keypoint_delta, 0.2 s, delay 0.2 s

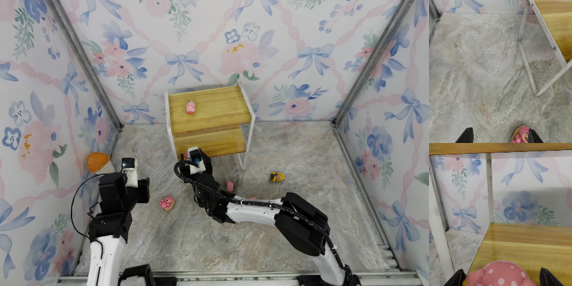R -94 676 470, -32 -3 95, 95 2 32, 61. L -266 695 376, 2 57 82, 100 -1 -2, 47. Camera 907, -1 79 61, 100 2 0

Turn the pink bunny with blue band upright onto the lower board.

R498509504508509504499505499 L497500501483493509492490503
